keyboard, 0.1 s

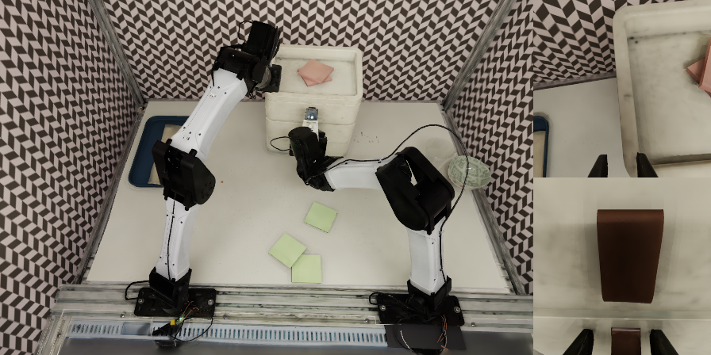R 107 728 666, 10 30 95, 99 1 -11, 44. L -20 574 718, 11 68 72, 98 3 -17, 24. Camera 859, -2 82 57, 100 2 0

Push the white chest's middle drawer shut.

R> w3 L> a1 f2 w2 q1
